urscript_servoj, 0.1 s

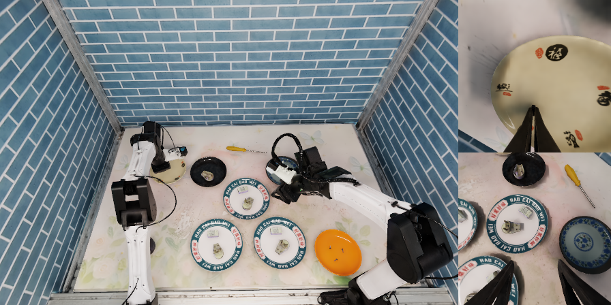R joints 18 92 61 -27 -19 -27, 359 -135 109, 37 46 -81, 77 -64 -1, 63. L joints 0 150 137 -62 1 73, 562 301 19, 24 -2 -97, -93 -28 -23, 4. Camera -78 74 899, 61 -5 -79, -10 -99 -1
servoj([0.3111, 1.6078, 1.0704, -0.4787, -0.3307, -0.4751]) # right
rq_move(81) # right
servoj([0.0034, 2.6191, 2.3924, -1.0892, 0.0165, 1.2800]) # left
rq_move(244) # left

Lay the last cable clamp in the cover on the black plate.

rq_move(83) # right
servoj([0.0034, 2.6287, 2.4345, -1.1500, 0.0158, 1.2807]) # left
rq_move(255) # left
